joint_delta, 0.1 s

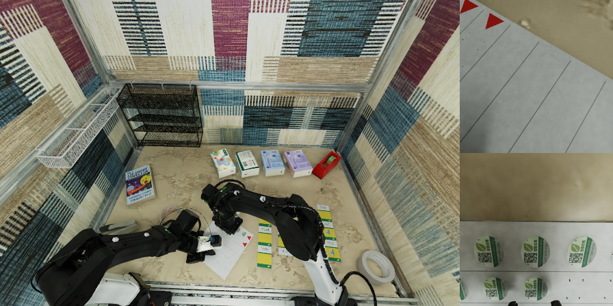R joints 54 124 97 -63 0 87, 244 26 29, -3 0 -100, -55 -83 1, 23. L joints -35 78 24 -8 32 47, 159 83 16, 0 -66 -75, -100 0 -1, 0. Camera -102 -1 834, 69 3 -72, 3 -100 -1

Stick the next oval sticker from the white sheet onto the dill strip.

R503503485522511506499 L501504499487492499500
